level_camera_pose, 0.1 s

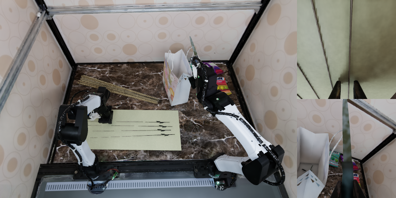R 239 630 558, 13 28 95, 89 -46 1, 17. L -229 965 455, 14 99 -2, 2 1 100, 18. Camera 985, 0 85 53, 100 0 0
R560658390513528595589454501017 L443741364514599498502501600018

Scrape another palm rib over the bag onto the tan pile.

R560658390513528595589454501000 L443745365514599498502501600019
